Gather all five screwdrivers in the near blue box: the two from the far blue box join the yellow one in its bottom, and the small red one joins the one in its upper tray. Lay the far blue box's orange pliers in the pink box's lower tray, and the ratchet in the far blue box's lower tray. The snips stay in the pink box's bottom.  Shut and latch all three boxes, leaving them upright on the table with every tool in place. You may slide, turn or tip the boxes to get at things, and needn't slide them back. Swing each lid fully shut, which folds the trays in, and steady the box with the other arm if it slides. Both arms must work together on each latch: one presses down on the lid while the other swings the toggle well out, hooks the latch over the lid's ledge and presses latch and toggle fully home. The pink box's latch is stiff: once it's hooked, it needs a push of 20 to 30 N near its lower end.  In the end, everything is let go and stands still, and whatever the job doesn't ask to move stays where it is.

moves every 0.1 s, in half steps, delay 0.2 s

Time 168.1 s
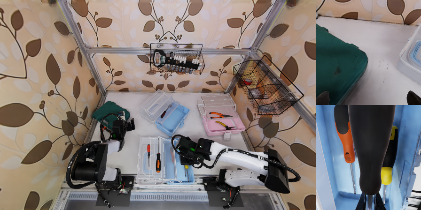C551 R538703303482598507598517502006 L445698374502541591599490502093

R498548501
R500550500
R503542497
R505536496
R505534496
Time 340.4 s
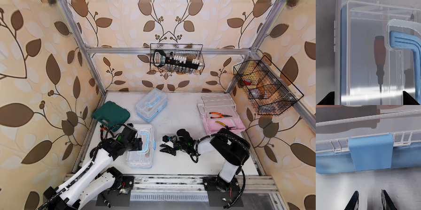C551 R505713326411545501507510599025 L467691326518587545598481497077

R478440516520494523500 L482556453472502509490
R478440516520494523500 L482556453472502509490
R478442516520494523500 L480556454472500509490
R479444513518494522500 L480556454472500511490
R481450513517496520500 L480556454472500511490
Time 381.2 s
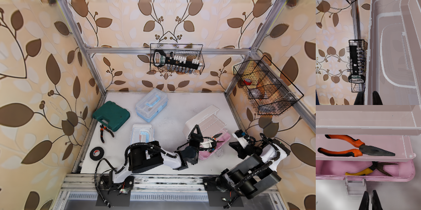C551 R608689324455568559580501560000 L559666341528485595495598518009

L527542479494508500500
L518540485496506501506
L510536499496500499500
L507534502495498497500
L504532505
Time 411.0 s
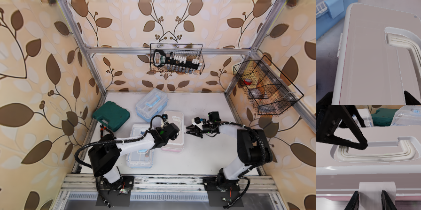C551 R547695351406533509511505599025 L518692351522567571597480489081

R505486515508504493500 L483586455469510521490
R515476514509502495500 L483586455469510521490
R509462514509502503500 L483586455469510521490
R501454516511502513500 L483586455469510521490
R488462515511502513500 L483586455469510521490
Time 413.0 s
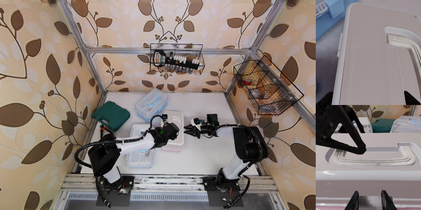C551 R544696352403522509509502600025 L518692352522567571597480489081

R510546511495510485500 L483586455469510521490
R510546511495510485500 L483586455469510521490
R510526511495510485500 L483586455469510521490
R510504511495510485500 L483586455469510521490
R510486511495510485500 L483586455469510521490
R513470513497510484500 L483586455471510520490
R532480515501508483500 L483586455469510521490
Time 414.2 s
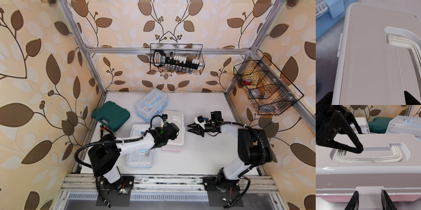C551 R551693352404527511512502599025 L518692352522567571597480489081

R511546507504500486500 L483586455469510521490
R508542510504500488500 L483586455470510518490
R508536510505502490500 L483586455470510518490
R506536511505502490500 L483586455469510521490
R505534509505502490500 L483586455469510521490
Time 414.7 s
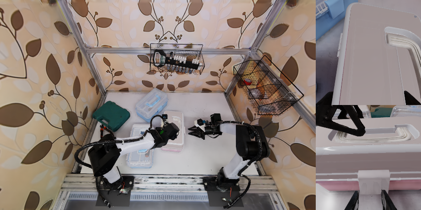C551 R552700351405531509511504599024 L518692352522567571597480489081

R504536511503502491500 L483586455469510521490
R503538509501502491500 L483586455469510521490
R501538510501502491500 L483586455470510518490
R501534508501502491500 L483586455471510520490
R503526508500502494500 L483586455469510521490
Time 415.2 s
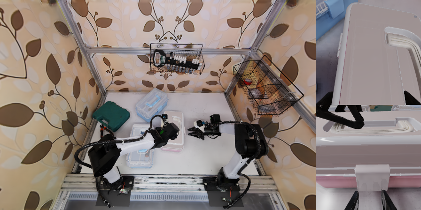C551 R553704351406532510511502599024 L518692352522567571597480489081

R503522508500502494500 L483586455468510519490
R504520507500502494500 L483586455469510521490
R504518505500504494500 L483586455469510521490
R504518505497502492500 L483586455471510520490
R503516503498502494500 L483586455468510519490
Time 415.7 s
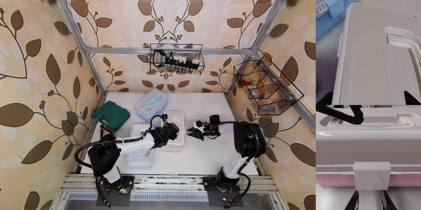C551 R552705352406532510511501599024 L518692352522567571597480489081

R502512506 L483586455468510519490
R502504506 L483586455468510519490
R501500504 L483586455471510520490
R501498504 L483586455471510520490
R499496504 L483586455469510521490
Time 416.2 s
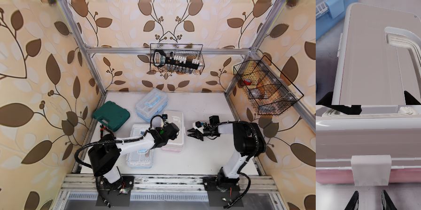C551 R553708352407535511512502599024 L518692352522567571597480489081

R499496503 L483586455468510519490
R499496503 L483586455468510519490
R499496503 L483586455469510521490
R499496503 L483586455471510520490
L483586455471510520490
L483586455468510519490
L483586455469510521490
L483586455469510521490
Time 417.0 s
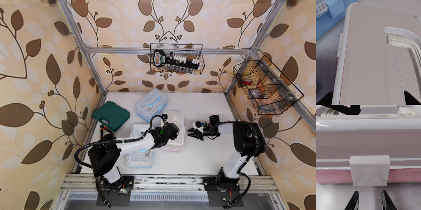C551 R553708352407535511512502599024 L518692352522567571597480489081

R492498501 L483586455468510519490
R484496503 L483586455470510518490
R480498502 L483586455470510518490
R480502502 L483586455469510521490
R484506501 L491582453470512516490
R485510499 L497580453471512514490
R482512497 L505576452470514510490
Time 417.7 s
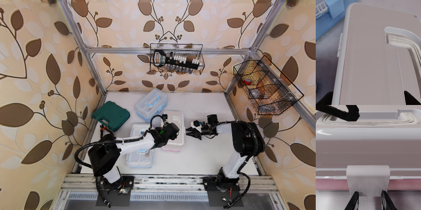C551 R549707353407534510512501599024 L518692352522567571597480489081

R480512496 L513572449471516508490
R478510490499496498500 L521568449472518505490
R475506483498492501500 L529564448471520501490
R475504475497488503500 L537560448472522499490
R471500470497486505500 L543558446473524496490
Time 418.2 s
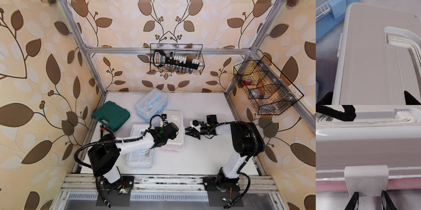C551 R548707354407534512514502599024 L517692352521567571597480490081

R468498466496484508500 L549554446472526492490
R464496461495482510500 L558552445473528490490
R460492456494480513500 L563548443473528488490
R457490453492478515500 L569546441474530485490
R453488448493476517500 L575542441473532482490
R452484444491474518500 L584538441474534479490
R448482439490472520500 L584538441474534479490
R447480435490470522500 L584540441474534479490
R444476432489468525500 L584540441474534479490
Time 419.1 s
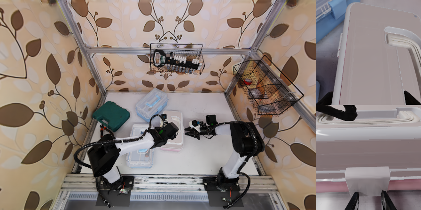C551 R547707354407534512513502599024 L516692352521567571598480490081

R441474429490468527500 L586540442473532477490
R440472427488466527500 L588540441473532477490
R439468423487464530500 L589540443473532477490
R438466420485464532500 L591540443473532475490
R436464416484462535500 L591540443473532475490
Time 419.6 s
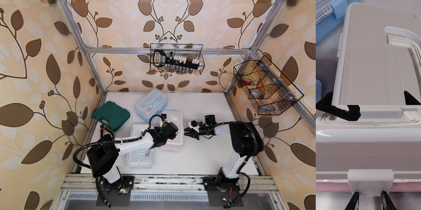C551 R546707353407534510511501599024 L516691352520568571598481490081

R439464419486462534500 L591540443473532475490
R441462416484462535500 L593540444475534475490
R438458413485460537500 L595540443475534475490
R438458413487460536500 L595542443475534475490
R436456409485460539500 L596542445475534475490
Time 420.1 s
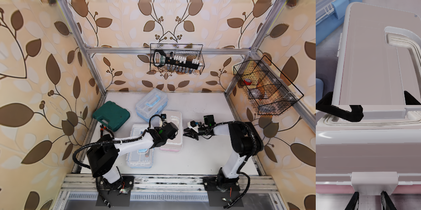C551 R544707352406534508509503600024 L515691352520568571598482490081

R436454408483458539500 L598542445475534475490
R436454408483458539500 L598542445475534475490
R438454409485458539500 L600542446474534473490
R441452410485460539500 L602542445474536473490
R441452412485460539500 L604542445474536473490
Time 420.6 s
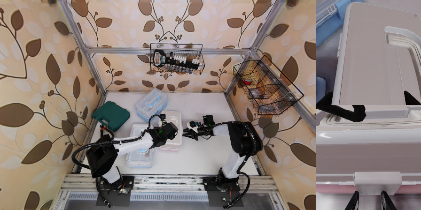C551 R543708351406533506508504600024 L514691352518568571598483491081

R441452412485460539500 L604542445474536473490
R443454411485460539500 L604542445474536473490
R443454411485460539500 L604542445474536473490
R443454411487460538500 L604542445474536473490
R443454411485460539500 L604542445474536473490
R443454411485460539500 L604542445474536473490
R443454411487460538500 L604542445474536473490
R443454411487460538500 L604542445474536473490
R443454411485460539500 L604542445474536473490
R451458421489464535500 L590548447473532477490
R460464429491470530500 L576554450475530483490
R467468439492474526500 L564558451475526487490
R476472447494480521500 L552564453474524492490
R484476457497484518500 L540570455474520498490
R491482467498490513500 L528576457473518502490
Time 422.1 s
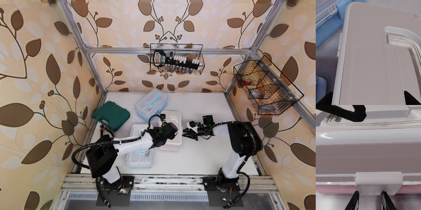C551 R543708351406533506508504600024 L514691352518568571598483491080

R499486477501494508500 L514580460473514507490
R508490485502500506500 L502586461473512513490
R516496497504504499500 L504586461473512513490
R523500505507510496500 L508584460474512511490
R530500509507508496500 L508584460474512511490
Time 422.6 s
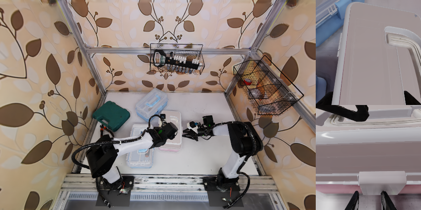C551 R543708350406533505507505600024 L514691352518568571598482491080

R535502510507508496500 L508584460472512511490
R534502506505504496500 L507582458473514513490
R522500501505502496500 L507582458473514513490
R520498502 L507582458473514513490
R521500499 L505582458473514513490
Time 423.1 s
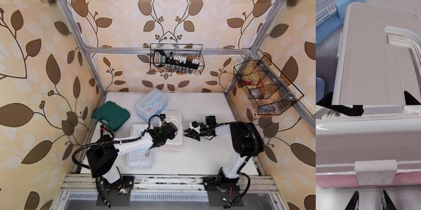C551 R547708352406534509511504599024 L514691352519568571598481491080

R524498503 L505582458473514513490
R523500501 L505582458473514513490
R520502498 L505582458473514513490
R515504493 L505582458473514513490
R510504492 L505582458473514513490
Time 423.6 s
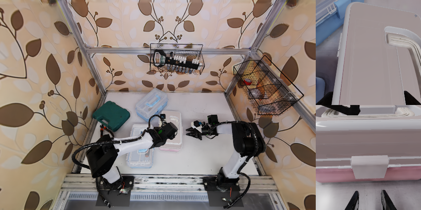C551 R551707353407535511512501599024 L514691352519568571598481491080

R506504494 L505582458475514513490
R507504496 L505582458475514513490
R505504496 L505582458473514515490
R505502496 L505580456473514515490
R503502497 L505580456473514515490
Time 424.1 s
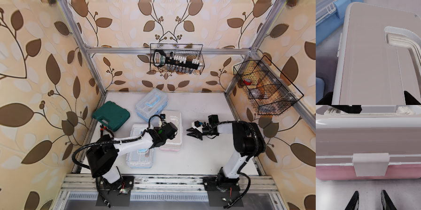C551 R552707353407536510511500599024 L514692352520568571598481491080

R503500497 L505580456473514515490
L505580458473514515490
L505580458473514515490
L505580456473514515490
L505580456473514515490
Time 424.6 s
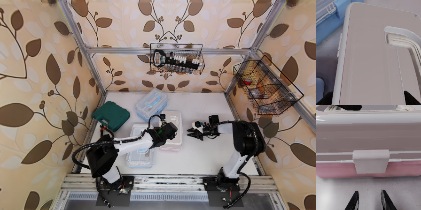C551 R552708352407536510512501599024 L514692352520568571598481491080

L505580456473514515490
L505580458473514515490
L505580458473514515490
L505580456473514515490
R495502504500498500495 L514578453472516511490
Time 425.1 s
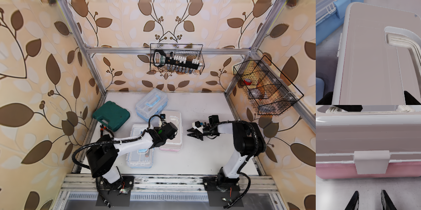C551 R552708352407535510511501599024 L514692352520568571598481491080

R489504506500498500495 L524576450472518509490
R484504509500498500492 L531574448471522508490
R482504510500498500494 L537572446472524503490
R480504511500498500493 L546570443471526501490
R479504513500498500495 L554568440470528499490
R485502511 L559566436470530497490
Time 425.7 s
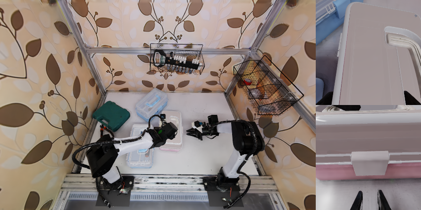C551 R551708353407535509511502599014 L515692352520568571598481491080

R490500509 L568564433468532494490
R494498508 L574562429468534492490
R494500506 L579560427467534490490
R489498499501496502500 L580558425467536488490
R484494495501494504500 L584558424465536484490
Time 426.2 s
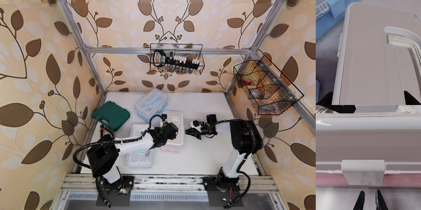C551 R550709354407534509510502599010 L517692351522568570597480488080

R478492490500492506500 L586556423465536482490
R476490485498492507500 L590554422464536480490
R471486482499490509500 L599552419463538477490
R465484478498486513500 L609550415462542475490
R465484478500486513500 L607550416462542475490
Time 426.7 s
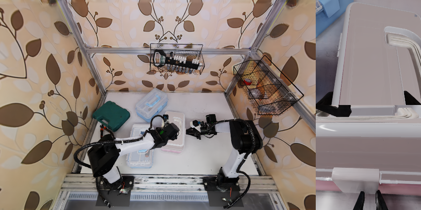C551 R549709354406534508510503599010 L519692350524568569597480485080

R460480473501484515500 L607550416462540475490
R454478469499482517500 L607550416462540475490
R448476464498480520500 L607550416462540475490
R443472460499476522500 L607550416462542475490
R444474459501476521500 L607550416462542475490
R446474459501476521500 L609550415462542475490
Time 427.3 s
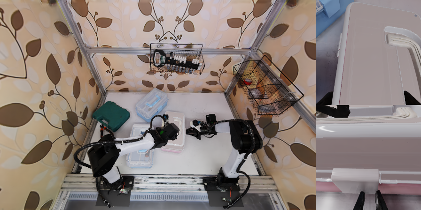C551 R549709354406534508510504599010 L518692350524568569597481486080

R446474459501476521500 L609550415462542475490
R446474459500476519500 L609550415464542474490
R448474458500476519500 L609550415464544474490
R448474458500476519500 L609550415464544474490
R448474458500476519500 L609550415464544474490
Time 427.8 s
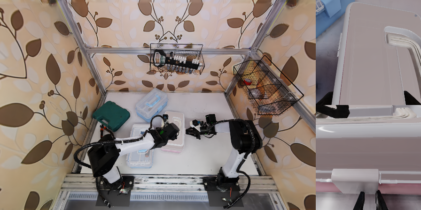C551 R548709355406534508510504599010 L518692350524568569597481486080

R448474458500476519500 L609550415464544474490
R448474458500478519500 L609550415464544474490
R448474458500476519500 L609550415464544474490
R448474458500476519500 L609550415464544474490
R448474458500476519500 L611550415464544474490
R448474458500476519500 L611550415464544474490
R500500500500500500500 L500500500500500500490
hold
R497498499 L505502496
R497498497 L510504492
R497498497 L516506486495506497490
R497498499 L522510482494508496490
R491496492501496502500 L527512479492510494490
R487496487499494504500 L530514477491510492490
R482496483497492505500 L535518474489512491490
R475494477498488507500 L541520470488514489490
R472492471496486508500 L548522465485516488490
R468492466495484510500 L553524462483518487490
R462490462493482511500 L556526458482518485490
R456490458491480511500 L563530454480520484490
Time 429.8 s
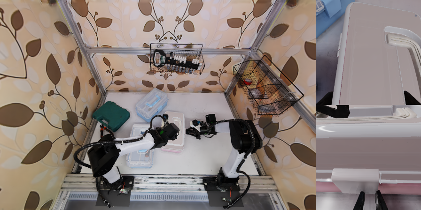C551 R548709355406534508510504599010 L518692350523568569597481486080

R452488451492480513500 L568532450479522482490
R449488447490478514500 L575534446477526480490
R447486442489476516500 L582536443476528478490
R443486437489474516500 L589540439475530477490
R446486438487476517500 L589540439475532477490
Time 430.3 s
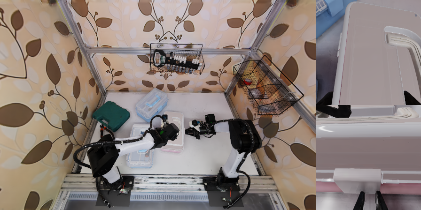C551 R548709354406534507508504600010 L517692350522568569597481488080

R443484435487474519500 L590538441475532477490
R439484432485472520500 L590538441475532477490
R439484430485472520500 L592538440475532477490
R436482427484470520500 L592538442475532477490
R435482425484470522500 L594540441475534477490
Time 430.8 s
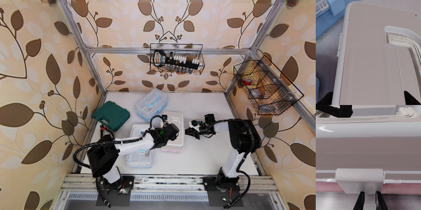C551 R547709354406534506507504600010 L517692350521569570598481489080

R434480423484470522500 L597540443475534477490
R437480424484470522500 L597540443475534477490
R439480425484472522500 L599540444475536475490
R440480427484472522500 L601540443477536474490
R442480427484472522500 L601540443477536474490
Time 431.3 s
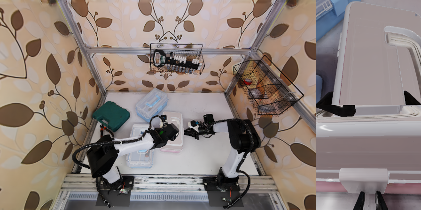C551 R545709353406534504506504600010 L516691350520569570598482490080

R442480427484472522500 L601540443477536474490
R442480427484472522500 L601540443477536474490
R442480427484472522500 L601540443477536474490
R442480427484472522500 L601540443475536475490
R442480427484472522500 L601540443477536474490
R442480427484472522500 L601540443477536474490
R442480427484472522500 L601540443475536475490
R442480427484472522500 L601540443475536475490
R452482438487478519500 L591534449480532477490
R460486448490482514500 L580530455483528480490
R469488458495488510500 L569526460485524482490
R478490465498492507500 L561520467489520485490
R486492475501496502500 L550516473492516488490
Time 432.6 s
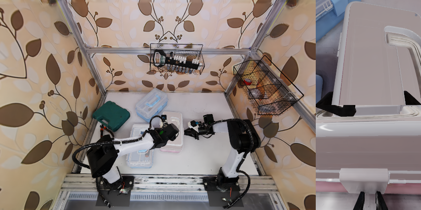C551 R545709353406533504506504600010 L516691350520569570598482490080

R494494487504500499500 L541512478495510491490
R508494499505502496500 L530506484497506492490
R522494510507504496500 L522502489501504496490
R537494522507504496500 L522502489501504496490
R549492532507504496500 L522502489501504496490
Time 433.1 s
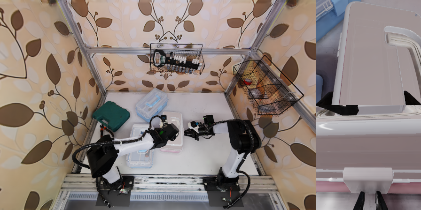C551 R545709352406533504506504600010 L516691350520569570598482490080

R548498543 L523502488501504496490
R539508535 L522502489500504494490
R527512525493498498500 L522502489500504494490
R515510508493498498500 L522502489501504496490
R515506506494498500500 L522502489500504494490
